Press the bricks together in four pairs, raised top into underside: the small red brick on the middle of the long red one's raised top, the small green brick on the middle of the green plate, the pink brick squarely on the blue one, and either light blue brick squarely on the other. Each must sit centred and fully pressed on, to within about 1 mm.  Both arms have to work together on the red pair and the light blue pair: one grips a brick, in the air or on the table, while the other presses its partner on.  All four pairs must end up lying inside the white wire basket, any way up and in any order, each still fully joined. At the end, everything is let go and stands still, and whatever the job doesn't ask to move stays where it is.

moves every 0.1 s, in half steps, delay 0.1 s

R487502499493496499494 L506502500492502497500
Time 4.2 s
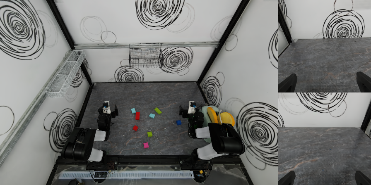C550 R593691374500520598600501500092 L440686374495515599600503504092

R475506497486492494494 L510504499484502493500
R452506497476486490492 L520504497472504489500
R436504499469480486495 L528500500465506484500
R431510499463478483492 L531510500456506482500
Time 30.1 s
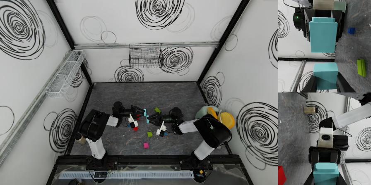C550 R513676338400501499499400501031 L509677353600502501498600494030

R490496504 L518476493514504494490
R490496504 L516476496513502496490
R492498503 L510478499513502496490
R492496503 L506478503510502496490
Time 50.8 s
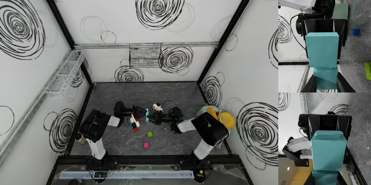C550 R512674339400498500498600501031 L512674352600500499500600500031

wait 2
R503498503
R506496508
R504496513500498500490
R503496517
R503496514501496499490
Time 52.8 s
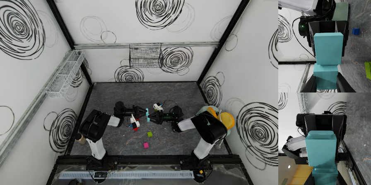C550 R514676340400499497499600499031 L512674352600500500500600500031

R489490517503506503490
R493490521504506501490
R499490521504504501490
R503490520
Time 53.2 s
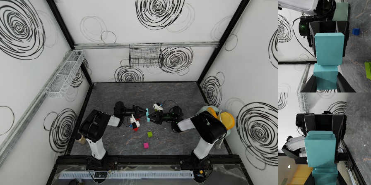C550 R514676340400499496499600499031 L512674352600500500500600500031

R499490518
R496490518503504503490
R489490520503508503490
R486490520503508503490
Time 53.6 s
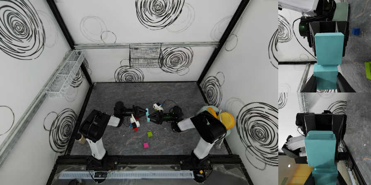C550 R514676340400499496499600499031 L512674352600500500500600500031

R490490521503508503490
R493490524503508503490
R497490531503506500490
R503488537
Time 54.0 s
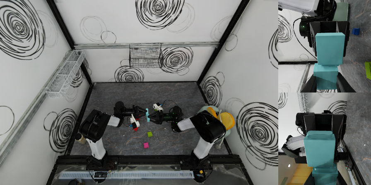C550 R514676340400499495499600499031 L512674352600500500500600500031

R496488541501506501490
R492490545503510503490
R493490547503512503490
R497488545503514503490 L504500493
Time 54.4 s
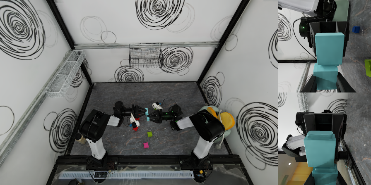C550 R513676342400499492499600499031 L511674353600500503500600500031

R503488542501512501490 L504500490
R508488542501512501490 L504500490
R508488542501512501490 L504500490
R506488542501514501490 L504500490
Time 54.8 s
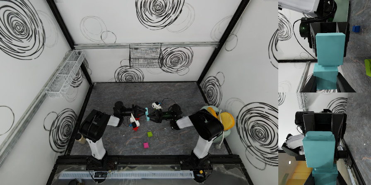C550 R513676342401499490499600499031 L511674353600500502500600500031

R501488544503518503490 L501500493
R497488545503520503490 L500500494
R496488535503520503490 L500500494
R496488527503520503490 L500500494
R496488521503520503490 L500500494
R494488517503522503490 L500500494
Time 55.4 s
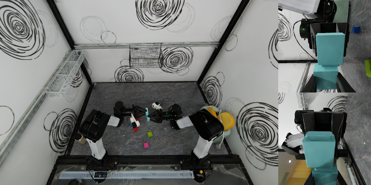C550 R513677341401499489499600499031 L512674353600500501500600499031

R494486514503522503490
R496484513503520503490
R496484510504518504490 L500498506
R497484511506516503490 L499498507
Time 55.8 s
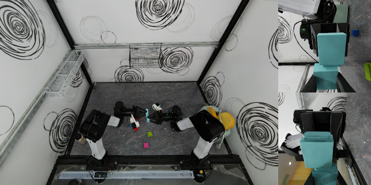C550 R513677339400499492499600498031 L512675351600500498500600499031

R497484514506516503490 L497498508501494499490
R497482517506514503490 L499498510501494499490
R497482517504512501490 L499498510501494499490
R497484517504512501490 L499498510500494500490
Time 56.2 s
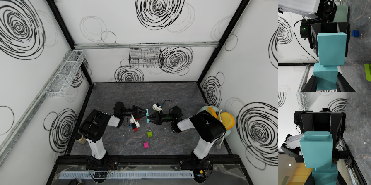C550 R513677339400499494499600498031 L512674351600500498500600500031

R497484517504512501490 L499500510
R497486517506510503490 L497500508
R499490513504508501490 L497500506
R499492510503506503490
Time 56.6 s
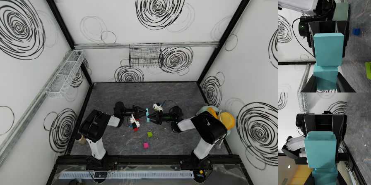C550 R513676340400499497499600499031 L512674352600500500500600500031

R499494507
R499494504
R500494503
R499494501
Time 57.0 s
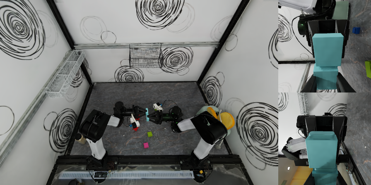C550 R513676341400499499499600499031 L512674352600500501500600500031

R499496501
hold
hold
hold
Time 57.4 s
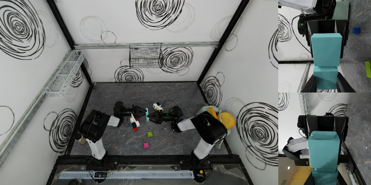C550 R513675341400498499498600500031 L512674352600500501500600500031

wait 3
R500502494
R500502489
R500502489
R499502484
R499502482
R499504482
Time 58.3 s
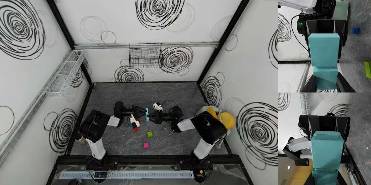C550 R512675341400497499497600501031 L512674352600500501500600499031

R501504484
R503504486
R504504487
R504504487
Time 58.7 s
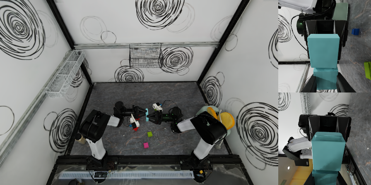C550 R512675340400497500497600501031 L512674352600500500500600499031

R504504487
R503504489
R500504489
R500506489 L501500504
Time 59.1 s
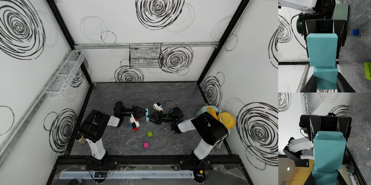C550 R512674340400497501497600501031 L512674352600500499500600499031

R500506492499496496490 L501498504
R500506492499494496490 L500500506
R499506493 L500500506
R499506493 L500500506
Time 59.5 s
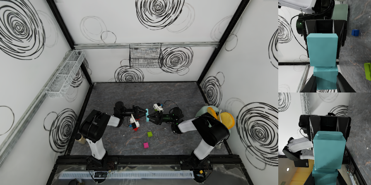C550 R512675340400498502498600501031 L512674351600500499500600500031

R499502493 L499500507
R499500496 L499500507
L500502506
L500502506
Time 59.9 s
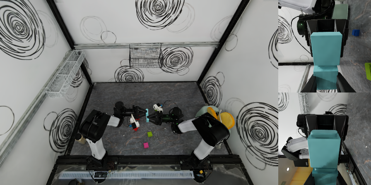C550 R512675339400499500499600500031 L512674351600500499500600500031

L499502504
L499502504
hold
R500498503
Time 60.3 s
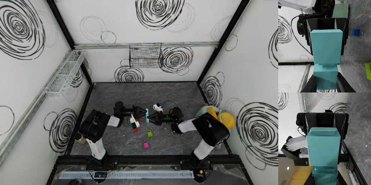C550 R512675339400499499499600500031 L512674351600500499500600500031

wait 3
R497496506
R496494510
R497494514
R500500517
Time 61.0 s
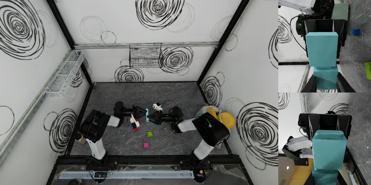C550 R512673340400498499498600502031 L512674351600500499500600500031

R506506514496498499490
R508510511
R508514511
R504510510
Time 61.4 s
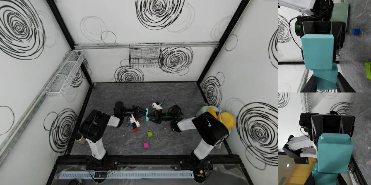C550 R512673340400498496498600502031 L512674352600500500500600500031

R497508508496504499490
R492506508497506500490
R496506510497506500490
R501506513496506499490
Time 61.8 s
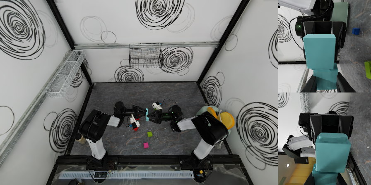C550 R512674340400498496498600502031 L512674352600500500500600500031

R507506513497504500490
R511506514
R506506511
R503506511
